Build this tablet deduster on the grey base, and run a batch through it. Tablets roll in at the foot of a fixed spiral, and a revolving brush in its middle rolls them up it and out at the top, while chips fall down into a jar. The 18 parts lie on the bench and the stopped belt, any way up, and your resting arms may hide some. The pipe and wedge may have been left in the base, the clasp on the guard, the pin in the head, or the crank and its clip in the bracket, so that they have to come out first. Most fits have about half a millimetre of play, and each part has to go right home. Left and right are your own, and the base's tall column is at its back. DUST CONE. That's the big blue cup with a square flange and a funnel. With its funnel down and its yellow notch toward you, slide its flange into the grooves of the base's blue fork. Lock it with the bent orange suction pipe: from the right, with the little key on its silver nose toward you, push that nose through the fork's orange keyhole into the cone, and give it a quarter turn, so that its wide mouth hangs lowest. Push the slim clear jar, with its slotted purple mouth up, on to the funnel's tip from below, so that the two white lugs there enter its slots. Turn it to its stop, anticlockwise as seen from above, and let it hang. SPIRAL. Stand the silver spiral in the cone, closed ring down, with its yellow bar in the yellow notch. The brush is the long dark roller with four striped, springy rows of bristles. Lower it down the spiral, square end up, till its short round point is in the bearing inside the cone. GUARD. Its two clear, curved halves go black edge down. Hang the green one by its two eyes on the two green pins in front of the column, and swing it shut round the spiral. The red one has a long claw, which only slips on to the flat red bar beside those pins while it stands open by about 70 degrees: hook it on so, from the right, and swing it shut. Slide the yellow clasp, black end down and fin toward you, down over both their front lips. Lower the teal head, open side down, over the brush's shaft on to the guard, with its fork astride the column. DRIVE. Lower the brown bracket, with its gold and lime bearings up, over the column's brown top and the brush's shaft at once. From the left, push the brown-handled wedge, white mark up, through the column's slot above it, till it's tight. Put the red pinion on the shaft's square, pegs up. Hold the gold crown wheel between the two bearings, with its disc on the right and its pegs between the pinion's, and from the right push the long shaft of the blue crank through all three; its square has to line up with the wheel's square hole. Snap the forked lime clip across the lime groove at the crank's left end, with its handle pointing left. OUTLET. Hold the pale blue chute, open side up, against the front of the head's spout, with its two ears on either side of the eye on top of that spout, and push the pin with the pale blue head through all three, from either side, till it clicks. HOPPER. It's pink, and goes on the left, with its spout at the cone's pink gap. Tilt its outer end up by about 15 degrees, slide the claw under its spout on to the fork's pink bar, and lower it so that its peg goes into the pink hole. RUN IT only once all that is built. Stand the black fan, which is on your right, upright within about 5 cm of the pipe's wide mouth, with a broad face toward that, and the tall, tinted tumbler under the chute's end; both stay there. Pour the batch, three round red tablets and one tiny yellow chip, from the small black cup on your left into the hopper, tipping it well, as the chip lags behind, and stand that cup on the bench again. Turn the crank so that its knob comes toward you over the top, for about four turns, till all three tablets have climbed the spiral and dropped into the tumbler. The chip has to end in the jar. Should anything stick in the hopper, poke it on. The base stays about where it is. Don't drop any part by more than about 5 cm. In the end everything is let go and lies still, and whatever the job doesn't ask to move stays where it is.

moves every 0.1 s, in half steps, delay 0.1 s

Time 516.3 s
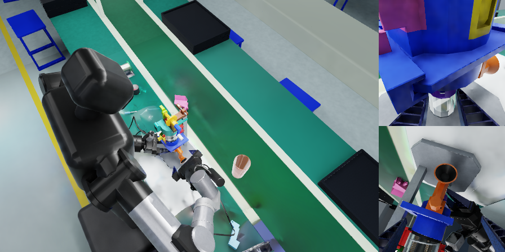C558 R489770370473569567430534437102e499690265 L478790397599515502502500400037e361732408

L500500500500500500490
hold
hold
hold
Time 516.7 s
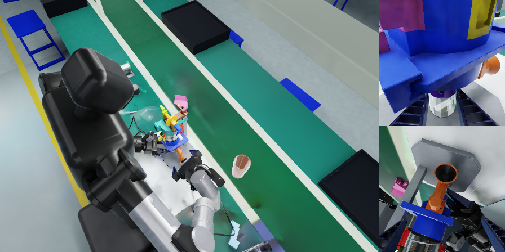C558 R489770370473569567430534437102e499690265 L478790397599515502502500400036e361732407

hold
L500500500500500500514
L500500500500500500513
L500500500500500500510
